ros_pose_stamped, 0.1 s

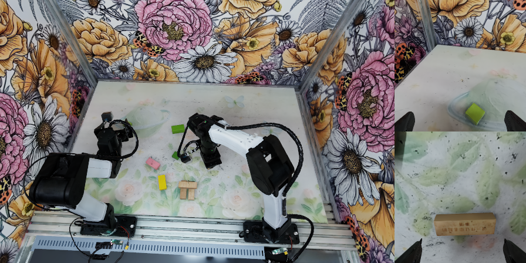R 279 -61 52, 0 -1 -100, 92 39 -1, 86. L 391 341 120, 93 27 -24, 26 -96 -4, 93. Camera -106 -24 897, 52 1 -85, 4 -100 1
right_pose: {position: {x: 0.2790, y: -0.0609, z: 0.0524}, orientation: {x: 0.551, y: 0.834, z: -0.004, w: 0.001}}
right_gripper: {position: 0.0856}
left_pose: {position: {x: 0.3908, y: 0.3414, z: 0.1204}, orientation: {x: -0.781, y: -0.092, z: -0.610, w: 0.099}}
left_gripper: {position: 0.0934}

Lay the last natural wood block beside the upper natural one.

right_pose: {position: {x: 0.2840, y: -0.0632, z: 0.0494}, orientation: {x: 0.523, y: 0.852, z: -0.001, w: -0.001}}
right_gripper: {position: 0.0932}
left_pose: {position: {x: 0.3908, y: 0.3415, z: 0.1207}, orientation: {x: -0.781, y: -0.092, z: -0.610, w: 0.100}}
